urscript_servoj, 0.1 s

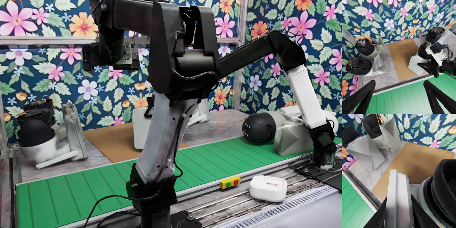R joints 49 116 87 -8 8 16, 406 99 142, 63 50 -60, 53 -84 -14, 39. L joints 2 65 75 -46 16 11, 335 262 314, 77 -26 -58, -32 -95 0, 96. Camera -436 544 411, 81 -51 -27, -53 -85 1
servoj([0.8472, 2.0192, 1.5209, -0.1351, 0.1313, 0.2726]) # right
rq_move(151) # right
servoj([0.0346, 1.1406, 1.3070, -0.8030, 0.2805, 0.1935]) # left
rq_move(1) # left

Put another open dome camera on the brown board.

servoj([0.8434, 1.9931, 1.5286, -0.0478, 0.1382, 0.2895]) # right
rq_move(255) # right
rq_move(0) # left
